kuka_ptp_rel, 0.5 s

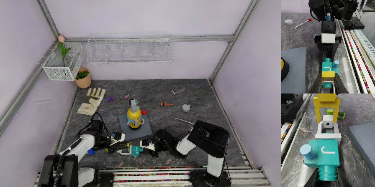R joints 54 110 27 49 -31 -20, 155 50 21, 1 87 -48, 100 -1 1, 33. L joints -3 70 25 -36 66 81, 155 139 111, -1 -92 -38, -100 0 1, 19. Camera -110 67 878, 63 -2 -77, -2 -100 0

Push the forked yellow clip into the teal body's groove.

R: GRIP(0.0)
L: PTP_REL {A1 -0.04, A2 0.47, A3 0.45, A4 -0.68, A5 0.10, A6 0.55}
L: GRIP(0.1)
